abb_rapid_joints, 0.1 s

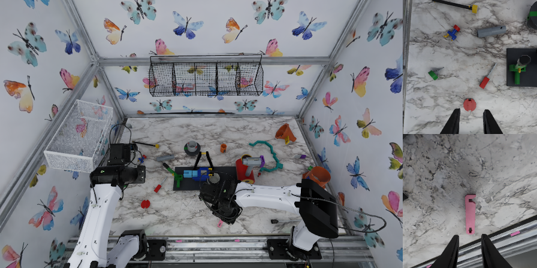R joints 67 99 66 -56 0 99, 114 -30 54, -1 0 -100, -54 -84 0, 31. L joints 3 58 58 -61 2 2, 241 316 191, 48 0 -88, 2 -100 1, 29. Camera -114 60 881, 63 0 -77, -1 -100 0
T_ROB_R: MoveAbsJ [67.2,99.2,65.6,-56.4,0.3,99.5], vmax, fine, tool0;
T_ROB_R: g_MoveTo 31.3;
T_ROB_L: MoveAbsJ [3.2,58.5,58.3,-61.0,1.6,1.5], vmax, fine, tool0;
T_ROB_L: g_MoveTo 28.8;

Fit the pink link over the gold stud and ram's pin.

T_ROB_R: MoveAbsJ [67.0,99.4,64.4,-53.0,0.0,99.3], vmax, fine, tool0;
T_ROB_R: g_MoveTo 31.6;
T_ROB_L: g_MoveTo 29.4;
